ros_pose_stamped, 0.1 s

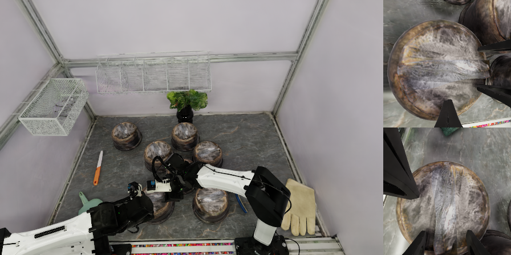R 191 74 99, -5 62 -78, 99 14 5, 51. L 136 125 97, 47 -29 -84, 12 -92 38, 0. Camera -135 -46 893, 66 -1 -76, -5 -100 -2
right_pose: {position: {x: 0.1905, y: 0.0735, z: 0.0992}, orientation: {x: -0.614, y: -0.718, z: -0.233, w: 0.231}}
right_gripper: {position: 0.0511}
left_pose: {position: {x: 0.1355, y: 0.1248, z: 0.0971}, orientation: {x: 0.952, y: 0.107, z: 0.226, w: 0.175}}
left_gripper: {position: 0.0000}

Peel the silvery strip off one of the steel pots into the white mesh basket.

right_pose: {position: {x: 0.1852, y: 0.0634, z: 0.0815}, orientation: {x: -0.620, y: -0.720, z: -0.213, w: 0.225}}
right_gripper: {position: 0.0501}
left_pose: {position: {x: 0.1246, y: 0.1404, z: 0.0741}, orientation: {x: 0.966, y: 0.098, z: 0.196, w: 0.134}}
